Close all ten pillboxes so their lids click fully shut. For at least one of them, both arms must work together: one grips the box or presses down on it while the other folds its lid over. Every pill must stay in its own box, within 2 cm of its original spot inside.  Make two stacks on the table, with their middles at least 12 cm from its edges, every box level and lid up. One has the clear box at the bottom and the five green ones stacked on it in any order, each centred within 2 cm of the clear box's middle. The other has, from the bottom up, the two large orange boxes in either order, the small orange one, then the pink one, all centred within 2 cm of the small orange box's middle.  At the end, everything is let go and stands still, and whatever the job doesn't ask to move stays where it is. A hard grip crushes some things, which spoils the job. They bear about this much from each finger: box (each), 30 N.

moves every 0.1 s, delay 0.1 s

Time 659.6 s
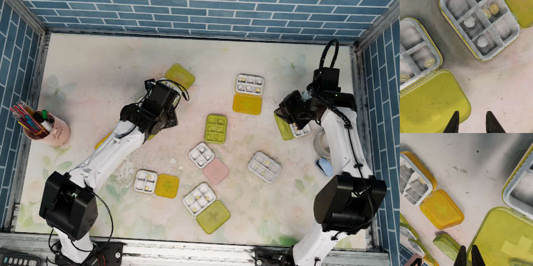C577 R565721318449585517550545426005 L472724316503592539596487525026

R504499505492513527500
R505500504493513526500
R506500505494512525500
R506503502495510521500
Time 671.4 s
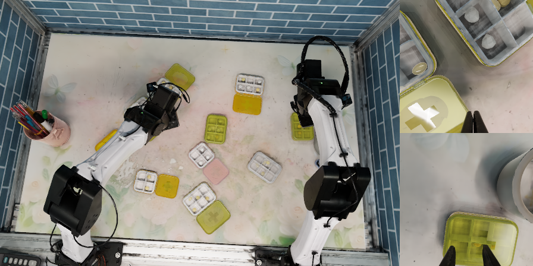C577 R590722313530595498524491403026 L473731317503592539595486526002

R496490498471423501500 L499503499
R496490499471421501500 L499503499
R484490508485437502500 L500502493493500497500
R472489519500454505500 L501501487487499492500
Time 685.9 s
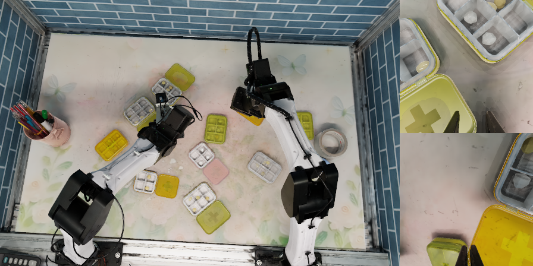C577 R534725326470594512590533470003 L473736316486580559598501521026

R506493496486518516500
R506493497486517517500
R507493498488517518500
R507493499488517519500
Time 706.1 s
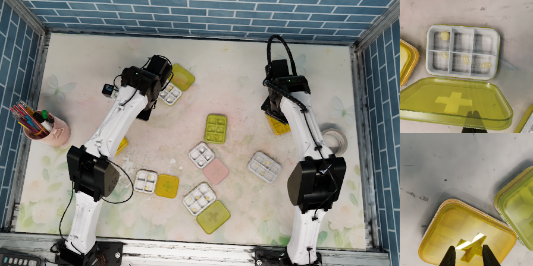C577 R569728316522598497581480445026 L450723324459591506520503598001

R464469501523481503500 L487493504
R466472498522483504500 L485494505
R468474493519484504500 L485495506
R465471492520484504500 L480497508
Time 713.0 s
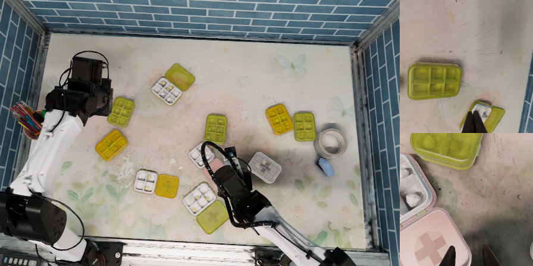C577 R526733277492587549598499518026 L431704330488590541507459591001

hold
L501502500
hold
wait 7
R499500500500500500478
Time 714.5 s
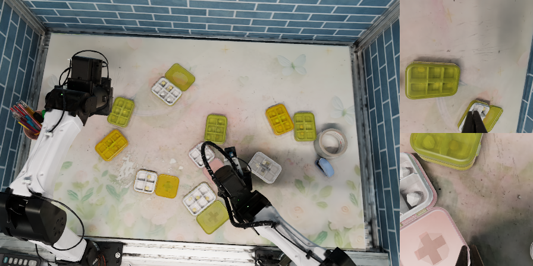C577 R526733277492587548598499518003 L431703331488590542507459591001

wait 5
R501501497496494496500
R503502494491489491500
R503499496488484488500
R504497497485481486500
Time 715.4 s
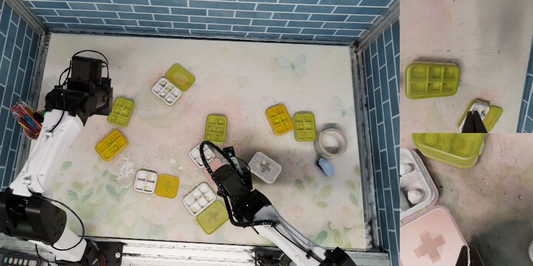C577 R526733277494589546597495523003 L431703331488590542507459591001

R504495498484479484500
R503494499484478483500
R502493499485478483500
R503493500486478483500
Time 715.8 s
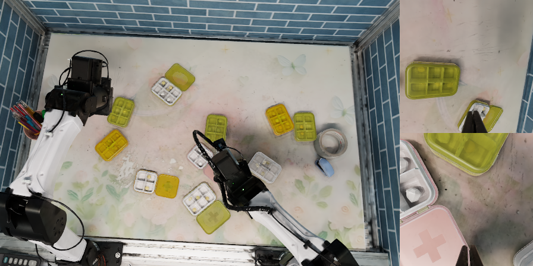C577 R526730280500594534591486540002 L431703331488590542507459591001

R502492500487479482500
R502492501488479482500
R501492502489480481500
R501491503491480481500
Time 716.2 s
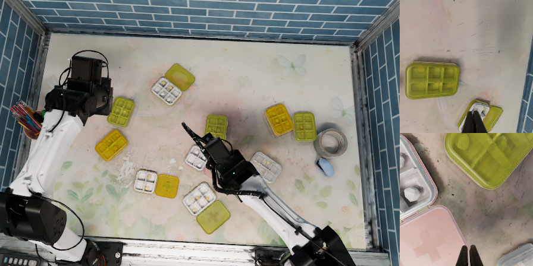C577 R524727284510596525577477559002 L431703331488590542507459591001

R499491503492480480500
R497490502493480480500
R496490502493480479500
R496490502494480479500
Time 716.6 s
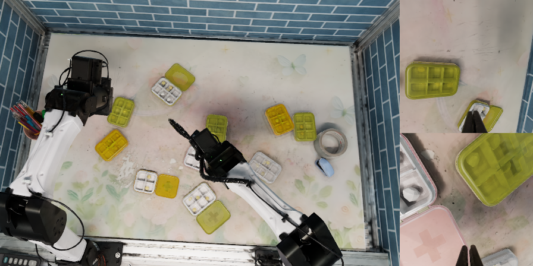C577 R520724289521595524561468573002 L431703331488590542507459591001

R496491502495480479500
R495491502496480478500
R494491502497480478500
R493491502498480478500
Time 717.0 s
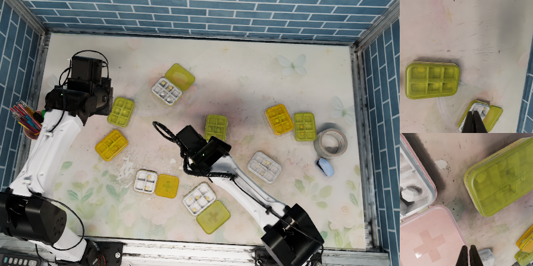C577 R516722291532591526543462582002 L431703331488590542507459591001

R493492501499480478500
R493492501500481478500
R491492501501481478500
R490492501502481478500
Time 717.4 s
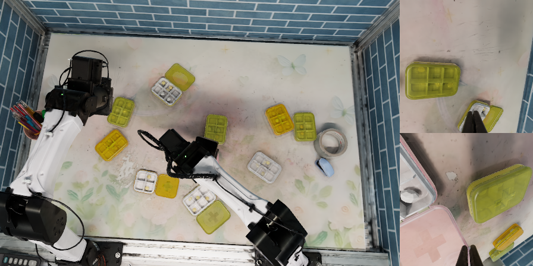C577 R510720293542583536517454587002 L431703331488590542507459591001

R489493500503481478500
R489494500504481478500
R489495498504482479500
R489496497504483480500
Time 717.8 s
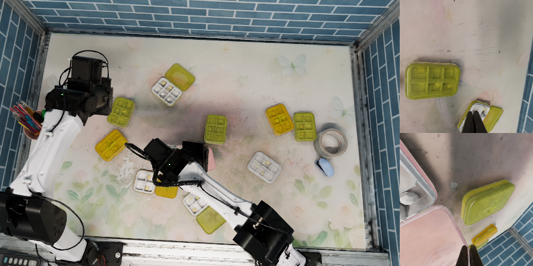C577 R504718293548574547495449586002 L431703331488590542507459591001

R490499494503486484500
R491502492501488487500
R495503494500493491500
R500503496500496493500
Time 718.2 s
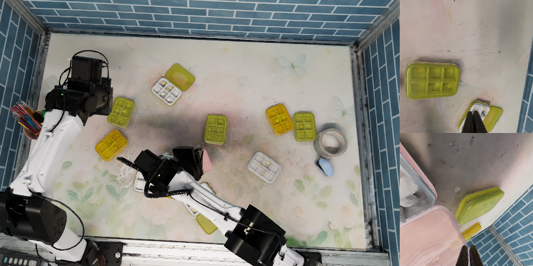C577 R499718292549566556478447582002 L431703331488590542507459591001

R503503498499498494500
R503503498499498495500
R503503498499498495500
R503503498499498495500
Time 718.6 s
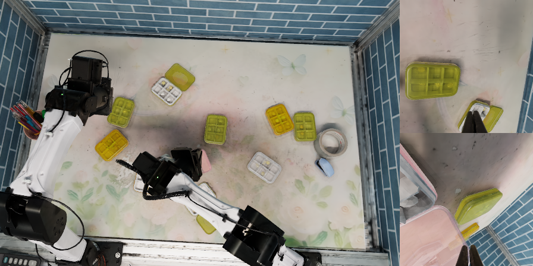C577 R499718291549566557476447581002 L431703331488590542507459591001

R503503498499499495500
R503503498499499496500
R503502497499499497500
R502502497
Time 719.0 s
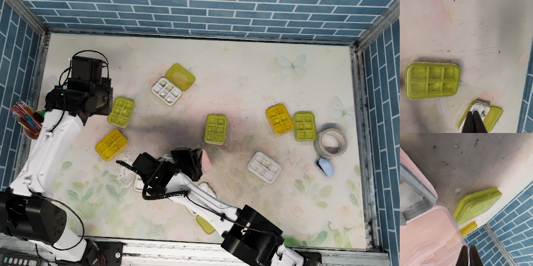C577 R499718292551563559473447581002 L431703331488590542507459591001

R502501497498500499525
R501501497498500500525
R500501498499500500514
hold
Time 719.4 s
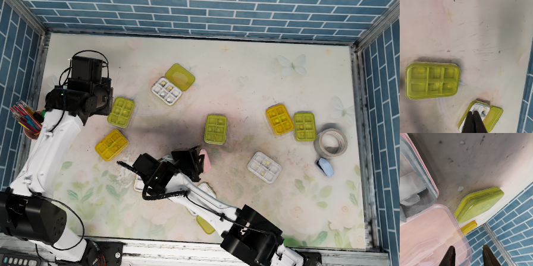C577 R500718291552563558471449581027 L431703331488590542507459591001

hold
hold
hold
hold
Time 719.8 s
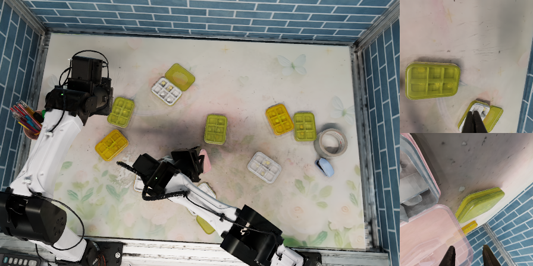C577 R500718291551563558471449581027 L431703331488590542507459591001

R492497496
R484495492
R480488490
R480481491
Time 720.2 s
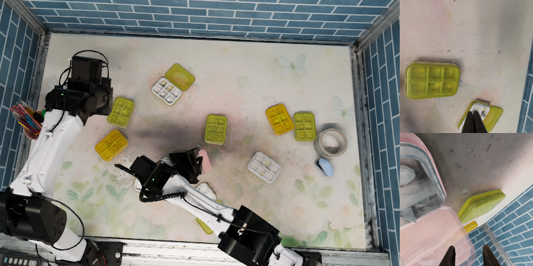C577 R496719289551563558469450581027 L431704331488590542507459591001

R491478495497500504500
R500478498493499506500
R508480501488496510500
R511474503485493514500
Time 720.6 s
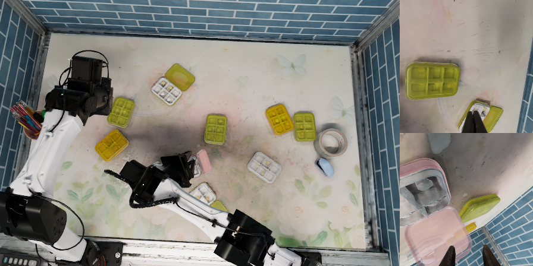C577 R493717286549568555468456584027 L431704331488590542507459591001

R516470507484491519478
R516471509484490522478
R515479508483489523491
R514486507482488522500
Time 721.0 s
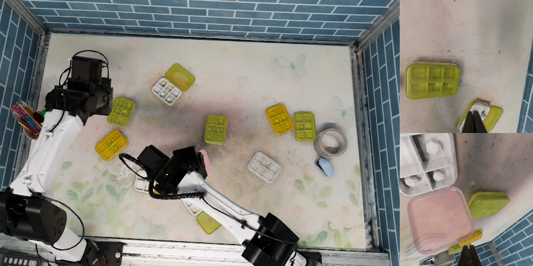C577 R500712287537582544470466589001 L431704331488590542507459591001

R513489506482487522505
R513489505482486522500
R512488504483486523500
R512488504484486524500
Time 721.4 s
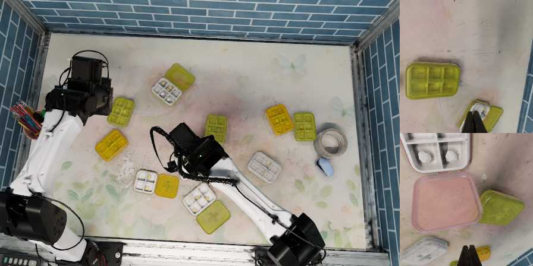C577 R510712290518595525467482593001 L431704331488590542507459591001

R509493503485487524500
R507498501485487524500
R501503499484487524500
R497508497484487523500
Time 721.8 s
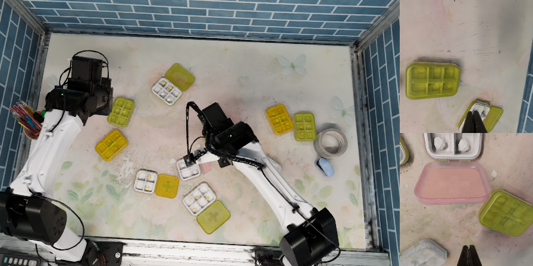C577 R515714291500599510463491593001 L431704331488590542507459591001

R494514497484488521500
R493517498484489520500
R492514500489492516500
R492508502494495513500
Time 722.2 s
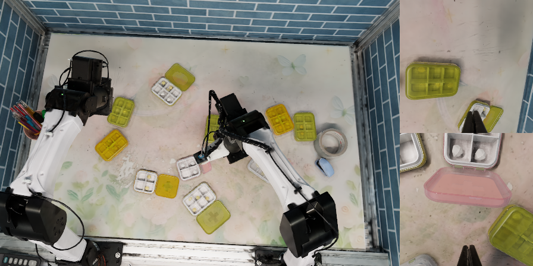C577 R516721290484598491456501590001 L431704331488590542507459591001

R491502503498497510500
R492499504500499508500
R493501503500499506500
R493504501500500504500
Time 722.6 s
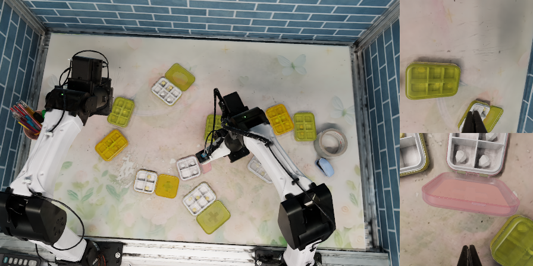C577 R515724290478597487453502588001 L431704331488590542507459591001

R494506499500500504500
R495507499500501503500
R493506499500501503500
R492503501500501503500
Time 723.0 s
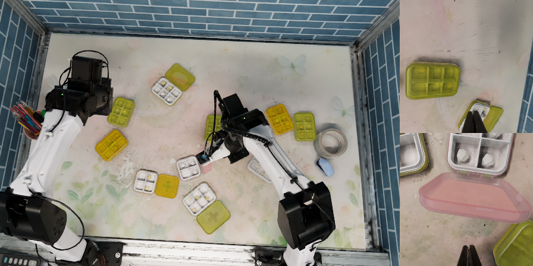C577 R515726289478597486453502588001 L431704331488590542507459591001

R493500502500501503500
R494499502500501503500
R495498502500501503500
R495498502500501503500
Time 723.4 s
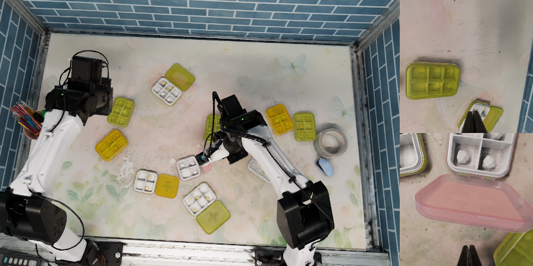C577 R514727289478597486452502588001 L431704331488590542507459591001

R495498502500501503500
R496498502500501503500
R497498502
R498498501
R499499501
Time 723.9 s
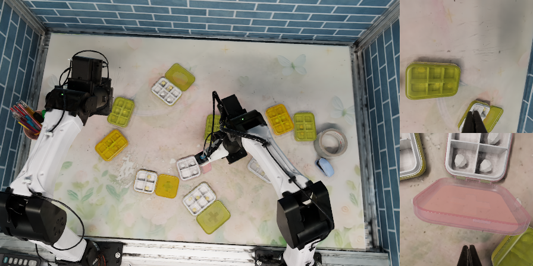C577 R513727289476596486452501588001 L431704331488590542507459591001

hold
hold
hold
R495498499
R488497497
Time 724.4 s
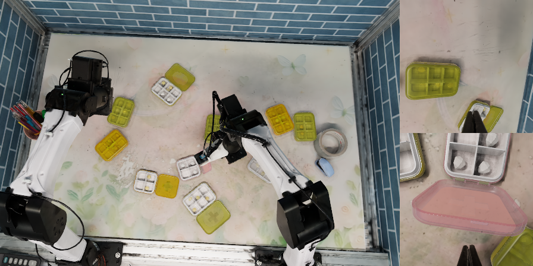C577 R513727289475596486453501588001 L431704331488590542507459591001

R484495495
R481494495
R483491496
R486489498
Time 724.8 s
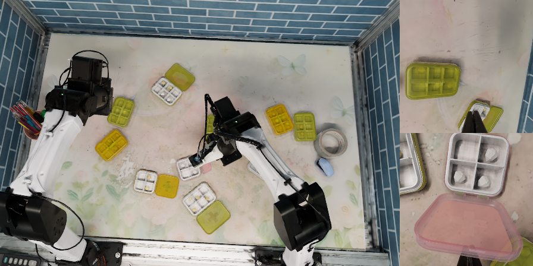C577 R508726287476596486452501588001 L431704331488590542507459591001

R488487498
R489487496
R489487494
R488488492
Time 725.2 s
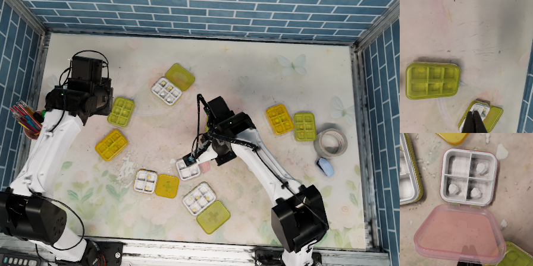C577 R504723287475596487453500588001 L431704331488590542507459591001

R487489492
R486490491
R483492491
R479494490
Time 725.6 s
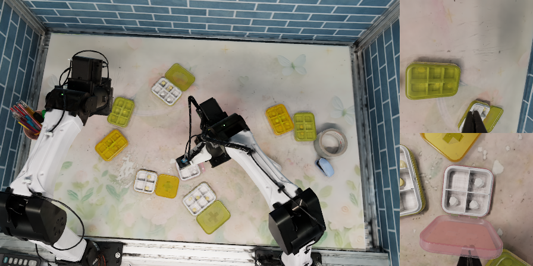C577 R500721285475596487453500588001 L431704331488590542507459591001

R474499489
R470504487
R472510489
R476513493
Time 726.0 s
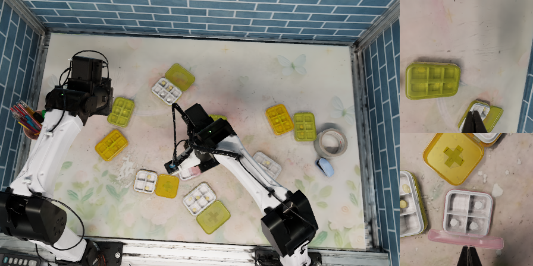C577 R492721281476596485452501588001 L431704331488590542507459591001

R481513498
R487509501
R493502502
R497496501
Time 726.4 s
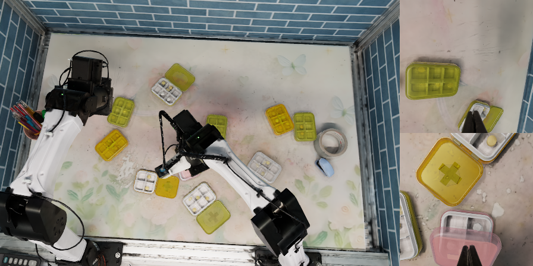C577 R486724279476596485453502588001 L431704331488590542507459591001

R495488500
R491480499
R492481498
R496489497
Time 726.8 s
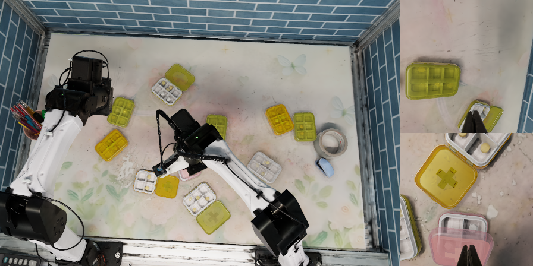C577 R484721280474596487453500588001 L431704331488590542507459591001

R501498495
R502499497
R502499498
R501499499
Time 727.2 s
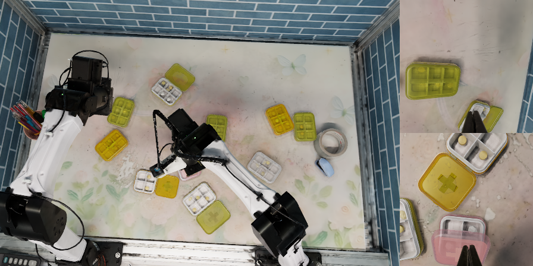C577 R483720279475596486453501588001 L431704331488590542507459591001

hold
hold
hold
hold
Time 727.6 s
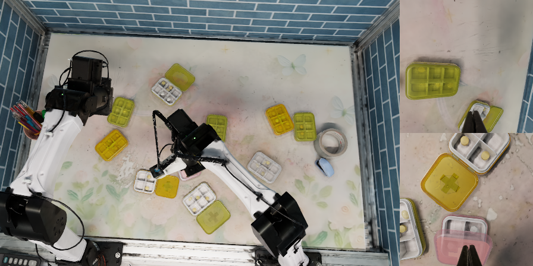C577 R483719279475596486453501588001 L431704331488590542507459591001

hold
hold
hold
hold
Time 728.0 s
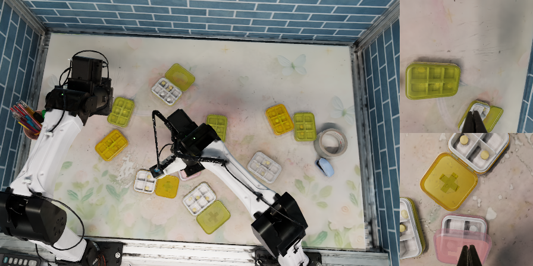C577 R484719279476596486453501588001 L431704331488590542507459591001

hold
R508506503
R515511506
R515511505
R508514503
R498514502
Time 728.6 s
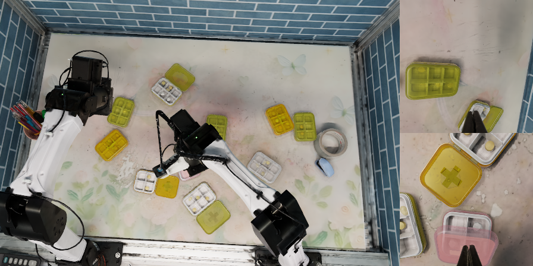C577 R486722280477596485454503589001 L431704331488590542507459591001

R495513500
R495515499
R495516497
R496517497
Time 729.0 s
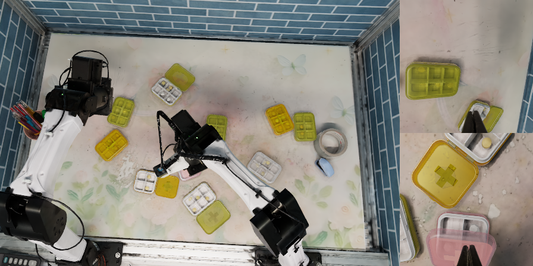C577 R485725280476596487453500588001 L431704331488590542507459591001

R497516498
R498515498
R499515498
R498517498
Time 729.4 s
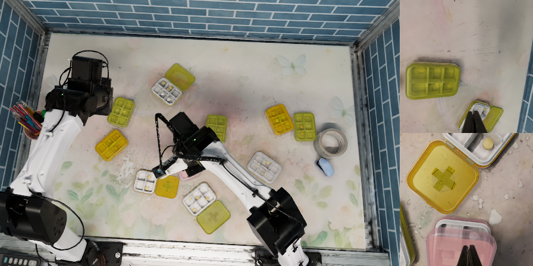C577 R484727280475596487453500588001 L431704331488590542507459591001

R499517498
R500515498
R501512498
R501508498
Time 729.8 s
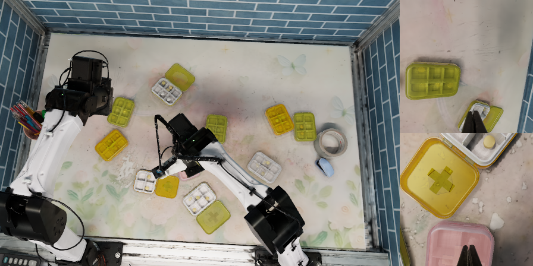C577 R483729280476596487453500588001 L431704331488590542507459591001

R501506498
R501505498
R501504498
R501504498
R501504498
R501504498
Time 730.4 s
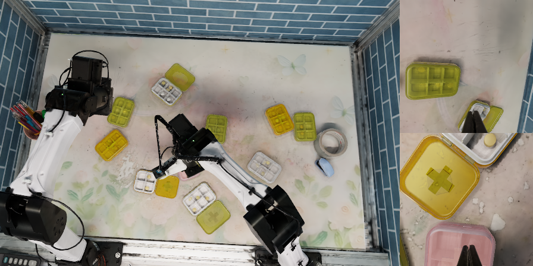C577 R483730280475596487453500588001 L431704331488590542507459591001

R501504498
R501504498
R501504498
R501504498
R501504498
R504492495498501498500 L500500500499521511525
R506480493497502497500 L500500500498542522525
